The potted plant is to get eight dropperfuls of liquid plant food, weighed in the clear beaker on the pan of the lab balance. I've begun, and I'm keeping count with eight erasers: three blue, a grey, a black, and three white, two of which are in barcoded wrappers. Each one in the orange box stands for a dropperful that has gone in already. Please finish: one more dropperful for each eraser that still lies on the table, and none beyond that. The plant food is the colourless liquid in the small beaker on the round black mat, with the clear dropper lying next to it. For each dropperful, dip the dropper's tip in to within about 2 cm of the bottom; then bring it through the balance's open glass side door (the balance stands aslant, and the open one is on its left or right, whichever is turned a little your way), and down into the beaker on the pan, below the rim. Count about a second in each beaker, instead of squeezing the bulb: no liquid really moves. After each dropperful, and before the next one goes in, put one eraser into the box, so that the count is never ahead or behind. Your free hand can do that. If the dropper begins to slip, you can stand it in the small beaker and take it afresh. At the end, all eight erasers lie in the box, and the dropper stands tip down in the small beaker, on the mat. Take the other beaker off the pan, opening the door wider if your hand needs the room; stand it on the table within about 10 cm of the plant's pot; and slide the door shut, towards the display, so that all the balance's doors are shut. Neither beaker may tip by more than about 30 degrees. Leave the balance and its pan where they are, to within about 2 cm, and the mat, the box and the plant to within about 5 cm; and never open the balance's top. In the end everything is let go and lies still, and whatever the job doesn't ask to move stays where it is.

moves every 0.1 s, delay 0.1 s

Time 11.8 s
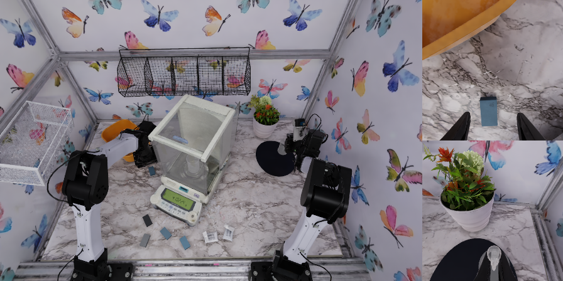C551 R588690412491539592599498510011 L432714389496598520593497535054

L498525490495499502500
R500490499499500501490 L499518492496499502500
R499481498 L499512495497499501500
R498459498 L500508496
R497436498 L500507496
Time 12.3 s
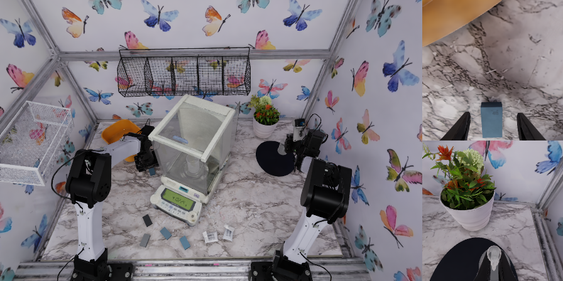C551 R588690412491540591599499510011 L431720387495598517593498536054

R494420495505496498490 L500507495
R491416490510493497490 L499507494497500501500
R477432475515489502490 L499506495497500501500
R464448464517486508490 L499504495
R453460453517484517490 L500503496
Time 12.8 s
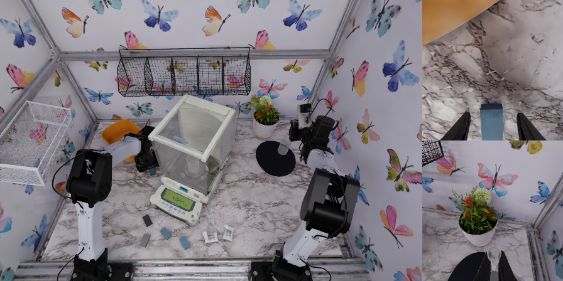C551 R585666410485531594599496517011 L431721387495599516593499537054

R446459449518483524490 L500501496
R444455449517482528490 L499501497
R444452448516482530490 L499500498
R444453449513480530490
R442457448510479530490
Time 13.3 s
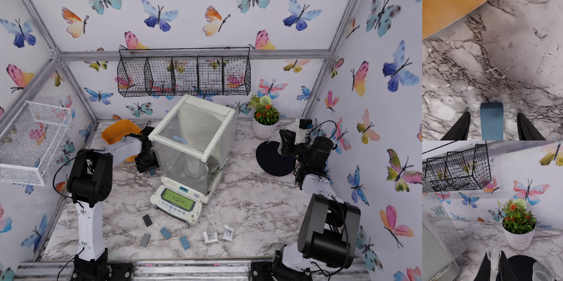C551 R567659390463509592592520535011 L431721386494599515593500537054

R446463450508479526490
R450468452506480523490
R456472457505482519490
R460475461504484517490
R462479464505486513490
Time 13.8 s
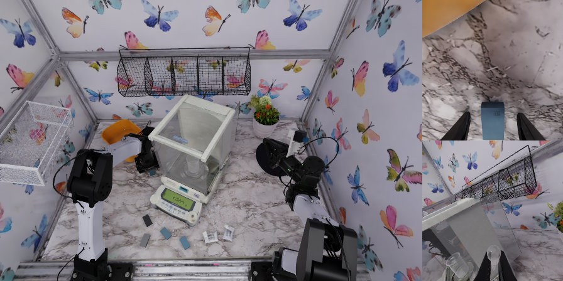C551 R547651373442489581571541557011 L431721386494599514593500537054

R463483467506488511490
R463487471509491508490
R464490476511494506490
R466493483514499504490
R469496490516503502490
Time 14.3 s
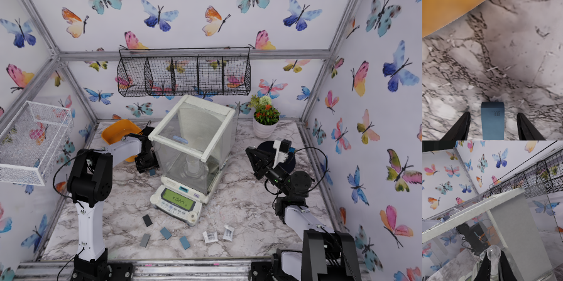C551 R530649361430478568556543571011 L431721386494599514593500537054

R473501498515507499490
R477501502515510498490
R482498505514511498490
R485498506511511498490
R488496508507509499490
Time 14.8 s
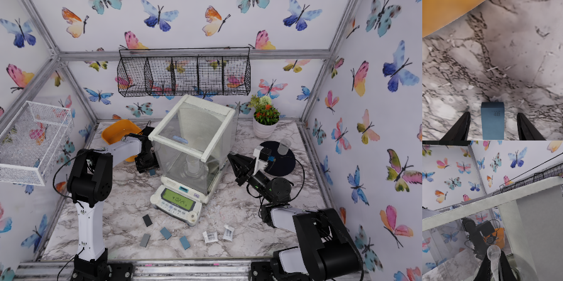C551 R516654359428471564556531577011 L431721386494599514593500537054

R488493509505507500490
R494491509504506501490
R499490509503505502490
R503490506503505502490
R503490505502504502490
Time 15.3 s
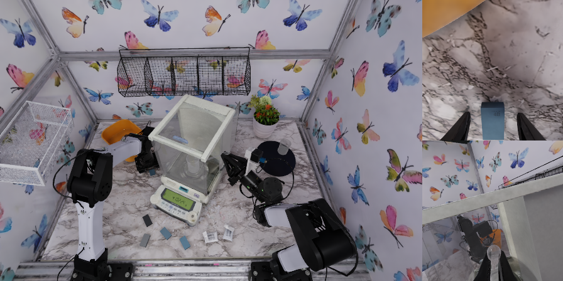C551 R511655361430471565559527576011 L431721386494599514593500537054

R502491504502503502490
R501491503502503502490
R501492502
R501495501
R501496501
